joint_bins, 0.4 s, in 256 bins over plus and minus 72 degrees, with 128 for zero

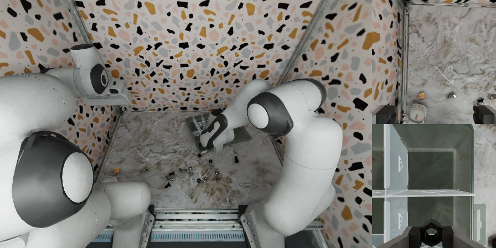R joints 28 25 -2 -141 4 165 138, 421 -103 49, -1 0 -100, -94 -33 1, 20. L joints 5 -27 8 -141 4 114 54, 390 406 383, 0 0 -100, 3 -100 0, 78. Camera -131 68 894, 65 -1 -76, 0 -100 1

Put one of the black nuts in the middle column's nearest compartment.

128 128 128 128 128 128 128 29 128 128 128 128 128 128 128 255
